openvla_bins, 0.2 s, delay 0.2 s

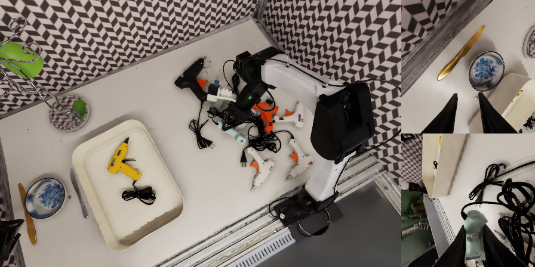R 81 -26 698, -51 69 52, 26 -45 85, 28. L -500 263 592, -5 -5 100, 30 -95 -3, 35. Camera 750, 0 -31 -95

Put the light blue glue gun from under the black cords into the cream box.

130 122 120 144 127 131 0 128 128 128 128 128 128 97
